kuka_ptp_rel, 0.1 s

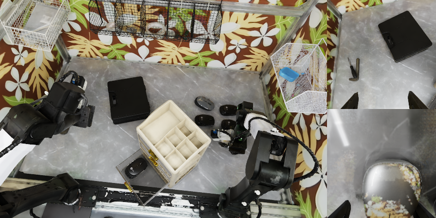R joints -10 98 58 -50 6 -92, 272 -362 23, -5 -10 -99, 99 -14 -3, 76. L joints -32 60 81 -74 -24 -16, 235 240 304, 67 6 -74, -8 -99 -15, 66. Camera -91 -46 887, 52 2 -86, 9 -100 3

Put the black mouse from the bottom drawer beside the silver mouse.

R: PTP_REL {A1 0.90, A2 -2.25, A3 2.71, A4 -3.47, A5 -0.43, A6 -0.04}
R: GRIP(75.1)
L: GRIP(66.4)
